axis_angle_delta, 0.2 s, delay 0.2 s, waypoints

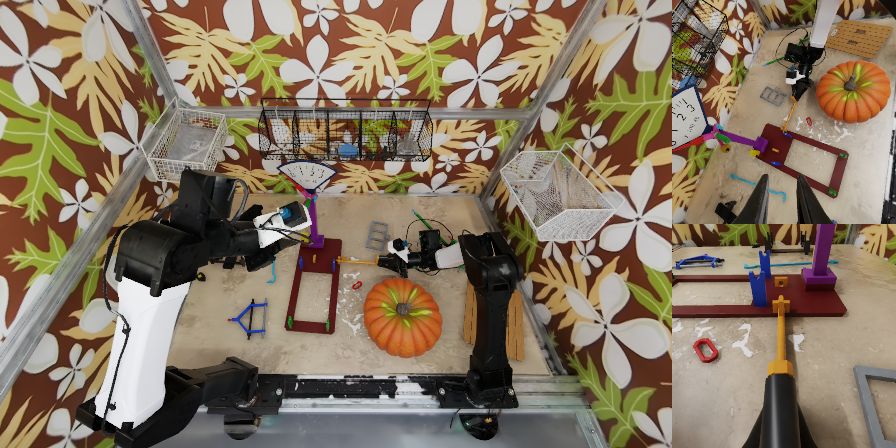R 396 -94 21, 9 94 -32, 100 -10 -1, 12. L 203 155 439, 47 -62 -63, -88 -31 -36, 20. Camera -118 66 881, 63 0 -78, 0 -100 0

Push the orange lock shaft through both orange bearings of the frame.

right position: 0.1 1.2 -0.1; rotation: -0.60 -0.56 -0.57 0.7; gripper: 0.0
left position: 0.0 0.0 -0.1; rotation: 0.75 -0.64 -0.18 0.5; gripper: 2.0
